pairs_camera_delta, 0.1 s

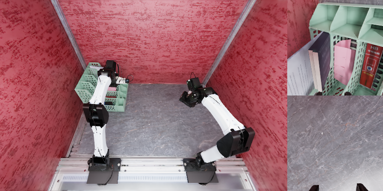R 281 41 821, -11 22 97, 84 54 -2, 39. L -228 -105 917, -8 9 99, -4 100 -9, 22. Camera 890, 1 -63 -78

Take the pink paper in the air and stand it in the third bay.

done
